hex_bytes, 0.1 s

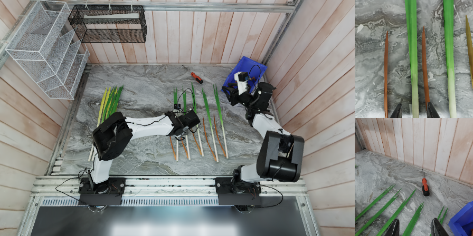R 237 689 549, -57 23 79, 82 6 58, 31. L 3 857 419, -1 88 48, 100 0 1, 27. Camera 895, 0 88 48, 100 -1 0

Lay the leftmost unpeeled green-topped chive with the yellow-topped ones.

7F579F80B84F8297E4AAB800800800800800800B6F
